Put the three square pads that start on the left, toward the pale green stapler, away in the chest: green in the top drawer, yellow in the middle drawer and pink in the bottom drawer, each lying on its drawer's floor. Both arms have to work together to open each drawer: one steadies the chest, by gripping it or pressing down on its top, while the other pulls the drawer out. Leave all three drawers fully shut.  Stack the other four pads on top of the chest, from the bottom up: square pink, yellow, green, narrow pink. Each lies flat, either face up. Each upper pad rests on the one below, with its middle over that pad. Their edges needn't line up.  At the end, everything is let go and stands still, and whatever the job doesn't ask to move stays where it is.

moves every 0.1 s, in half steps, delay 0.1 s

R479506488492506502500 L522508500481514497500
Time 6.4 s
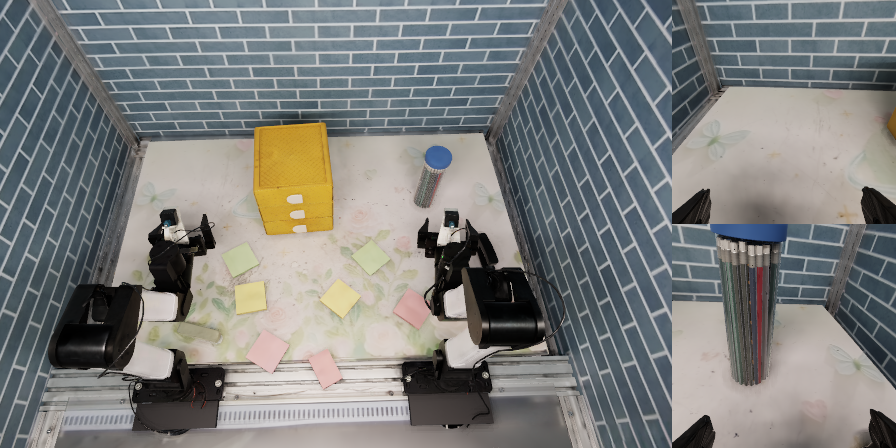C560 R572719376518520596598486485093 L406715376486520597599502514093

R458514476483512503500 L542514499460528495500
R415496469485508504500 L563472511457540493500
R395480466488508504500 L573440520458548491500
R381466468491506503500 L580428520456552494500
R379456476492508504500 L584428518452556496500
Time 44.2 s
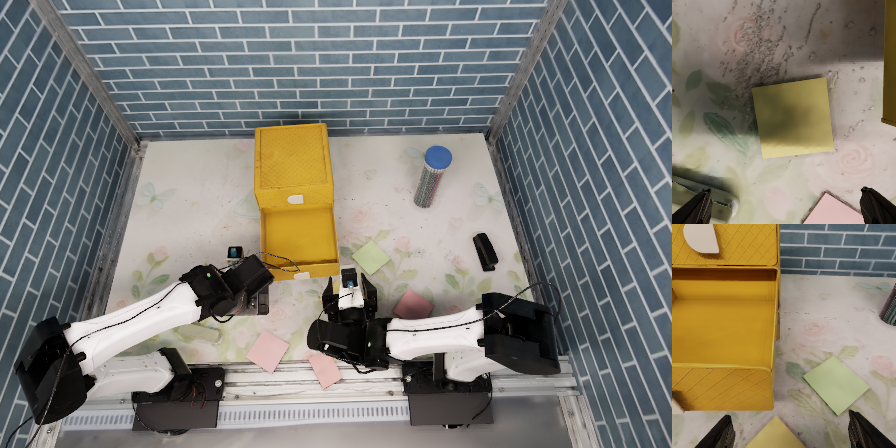C560 R507713335491532594599498510069 L445727325493595531600505507092

L514516519511480491500
L518488524516488487500
L514486522514492490500
L510486517512494493500
R499496502 L509486516511496495500
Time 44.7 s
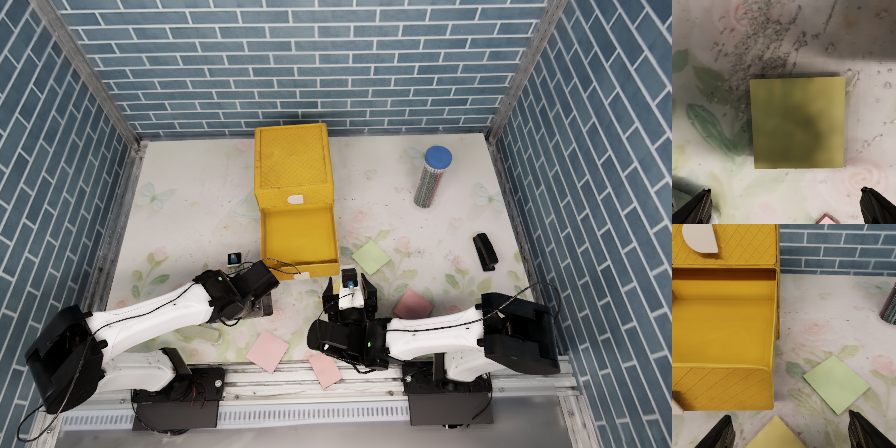C560 R507713335491532594600498510069 L445733325492595530599504516092

R499496502 L507488514509496494500
R499496502 L505488511508498496500
R499496502 L504490508505498496500
R499496502 L502494504
R500496500
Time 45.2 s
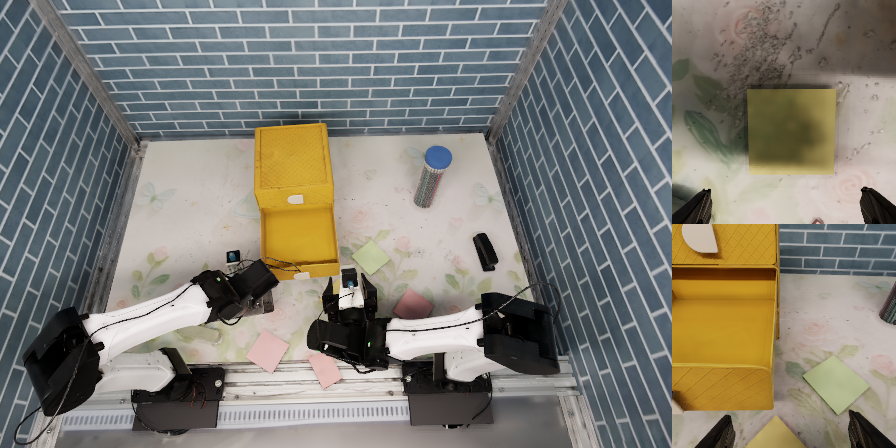C560 R507713335491532594600498510069 L446732327493594534598501518092

hold
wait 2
L503518509
L505534518
L504542519
L498550513
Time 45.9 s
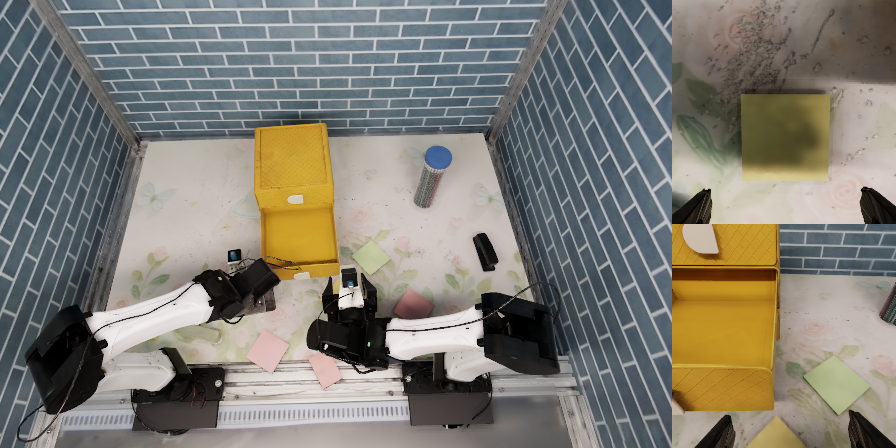C560 R507713335491532594600498510069 L447733329494594535598499519092

L496546507498504503500
L496542502498506503500
L494534501496506502500
L494532498
L493532496
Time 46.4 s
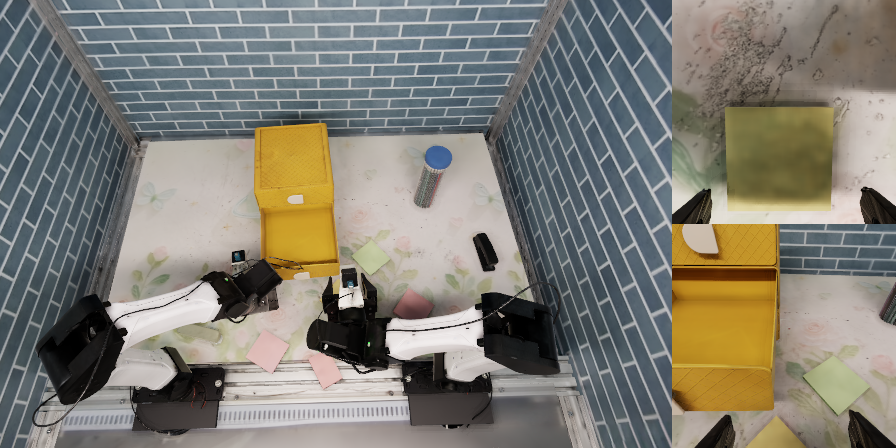C560 R507713335492532594600498510069 L447739331494593535598499519092

L493534493495504504500
L493536493495504504500
L493532493495504504500
L491526492495504504500
L491520492495502504500
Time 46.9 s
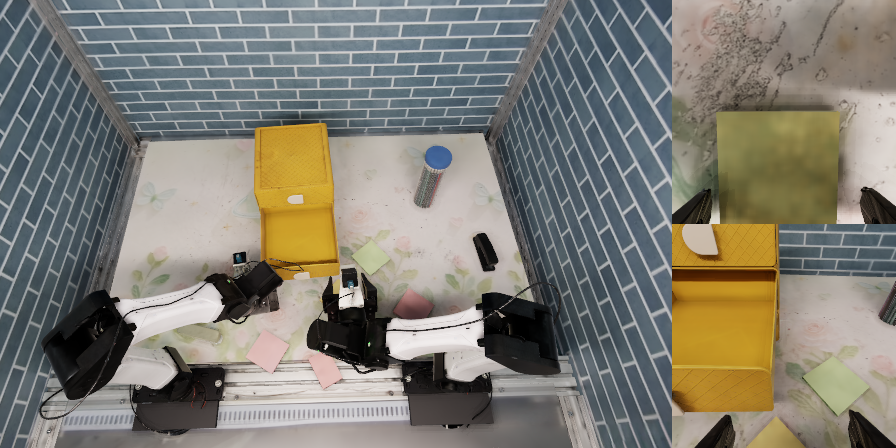C560 R507712335492532594600498509069 L448742331494593536598499518092

L492518490495502504500
L491518489495502504500
L489518488494502506500
L490514491495502504500
L494508494
